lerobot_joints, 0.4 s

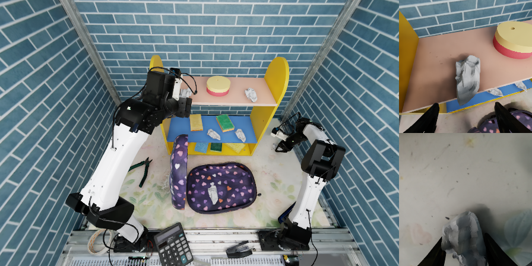R joints -23 140 119 -65 -17 -66, 468 -447 18, 17 26 -95, 69 -72 -7, 51. L joints -27 97 126 -60 -11 -5, 404 130 428, 84 -21 -50, -26 -96 -3, 78. Camera -57 61 798, 64 -1 -77, -1 -100 1
{"right_j1.pos": -22.8, "right_j2.pos": 140.3, "right_j3.pos": 118.8, "right_j4.pos": -65.0, "right_j5.pos": -17.1, "right_j6.pos": -65.8, "right_grip.pos": 54, "left_j1.pos": -27.0, "left_j2.pos": 96.9, "left_j3.pos": 126.3, "left_j4.pos": -59.9, "left_j5.pos": -11.0, "left_j6.pos": -5.1, "left_grip.pos": 83}

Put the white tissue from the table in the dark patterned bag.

{"right_j1.pos": -23.2, "right_j2.pos": 139.0, "right_j3.pos": 123.2, "right_j4.pos": -67.2, "right_j5.pos": -17.8, "right_j6.pos": -66.2, "right_grip.pos": 49, "left_j1.pos": -24.0, "left_j2.pos": 97.2, "left_j3.pos": 127.7, "left_j4.pos": -53.7, "left_j5.pos": -4.3, "left_j6.pos": -2.1, "left_grip.pos": 84}
